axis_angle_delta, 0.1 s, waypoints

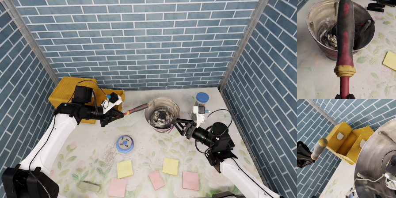R 318 -145 249, 64 77 -4, 51 -46 -72, 57. L 356 110 266, 22 -82 -53, -96 -28 3, 8. Camera -57 -2 861, 65 -2 -76, -5 -100 -1

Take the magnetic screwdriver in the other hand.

right position: -0.9 3.3 3.7; rotation: 0.73 0.05 0.68 13.9; gripper: 5.6
left position: -2.6 -3.5 0.2; rotation: -0.19 -0.07 -0.98 15.2; gripper: 0.0
